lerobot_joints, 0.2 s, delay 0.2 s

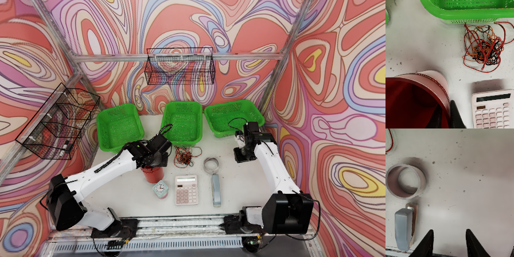R joints -1 76 67 -68 -2 -11, 266 -304 168, 24 5 -97, 17 -99 -1, 40. L joints -46 86 72 -56 -17 -36, 269 97 170, 44 -3 -90, -10 -100 -2, 9. Camera -122 -65 881, 64 0 -77, -2 -100 -1
{"right_j1.pos": -0.9, "right_j2.pos": 76.2, "right_j3.pos": 67.2, "right_j4.pos": -67.6, "right_j5.pos": -2.5, "right_j6.pos": -10.6, "right_grip.pos": 44, "left_j1.pos": -46.2, "left_j2.pos": 86.2, "left_j3.pos": 72.4, "left_j4.pos": -55.9, "left_j5.pos": -17.1, "left_j6.pos": -36.3, "left_grip.pos": 9}

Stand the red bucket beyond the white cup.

{"right_j1.pos": -0.9, "right_j2.pos": 76.2, "right_j3.pos": 67.2, "right_j4.pos": -67.6, "right_j5.pos": -2.5, "right_j6.pos": -10.6, "right_grip.pos": 44, "left_j1.pos": -47.9, "left_j2.pos": 91.2, "left_j3.pos": 75.3, "left_j4.pos": -51.2, "left_j5.pos": -19.7, "left_j6.pos": -37.3, "left_grip.pos": 0}
